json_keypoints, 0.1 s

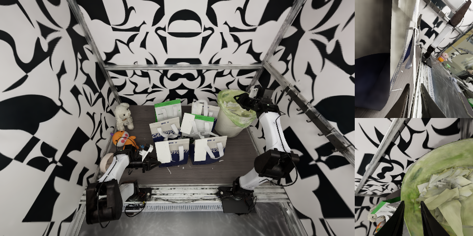R 474 -337 350, 84 23 -49, -16 -76 -63, 31. L 141 156 162, 8 -98 -20, -82 -18 55, 23. Camera -118 61 893, 63 -2 -78, -1 -100 1
{"right": {"points": [373.3, -364.3, 408.6, 478.6, -317.4, 366.3, 470.1, -356.3, 333.6]}, "left": {"points": [131.5, 273.3, 185.6, 123.6, 152.3, 173.3, 158.4, 160.0, 150.0]}}

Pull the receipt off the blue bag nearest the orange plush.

{"right": {"points": [370.9, -362.4, 410.3, 476.5, -314.9, 369.5, 468.5, -354.1, 336.3]}, "left": {"points": [133.4, 272.7, 188.6, 126.1, 151.5, 178.3, 161.0, 158.6, 156.1]}}
